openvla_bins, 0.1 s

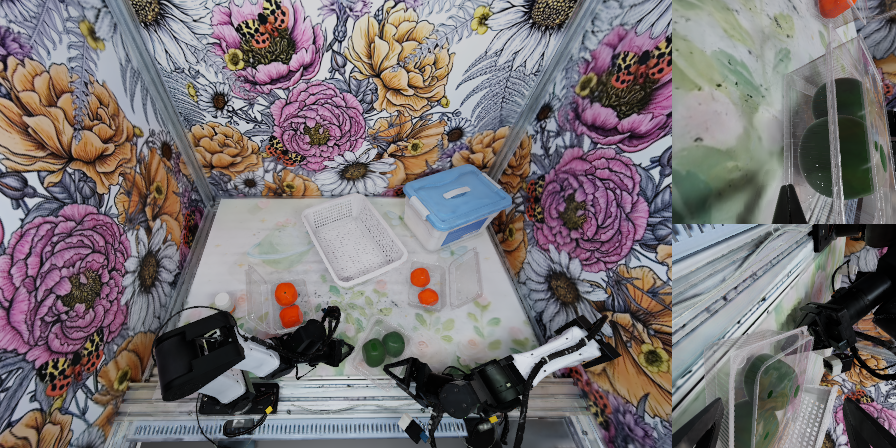R 149 383 715, -80 7 60, -47 -70 -54, 84. L 42 361 818, 82 21 54, 57 -18 -80, 0. Camera 886, 1 -64 -77

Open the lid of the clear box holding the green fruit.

128 128 128 128 128 128 231 128 128 128 128 128 128 0
